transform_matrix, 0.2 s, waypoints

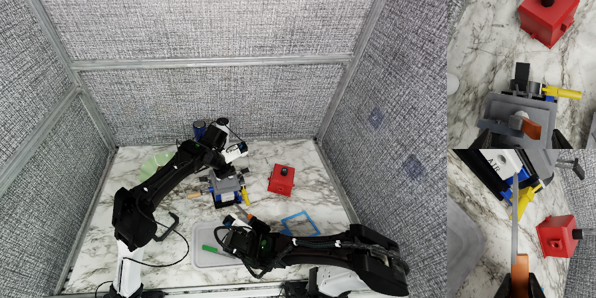R 222 -119 116, 85 -11 -52, 42 -48 77, 14. L 401 -46 215, 32 -52 -79, -93 -34 -16, 52. Camera -124 6 885, 68 -3 -73, -5 -100 -1
right matrix: 0.333 0.416 0.846 0.222 0.872 -0.477 -0.109 -0.119 0.359 0.774 -0.521 0.116; gripper: 0.014
left matrix: 0.187 -0.929 0.321 0.401 -0.787 -0.337 -0.517 -0.046 0.588 -0.156 -0.794 0.215; gripper: 0.052

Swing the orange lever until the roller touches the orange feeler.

right matrix: 0.237 0.177 0.955 0.267 0.948 -0.258 -0.187 -0.124 0.213 0.950 -0.229 0.165; gripper: 0.000
left matrix: 0.180 -0.931 0.318 0.401 -0.788 -0.330 -0.520 -0.046 0.589 -0.157 -0.793 0.215
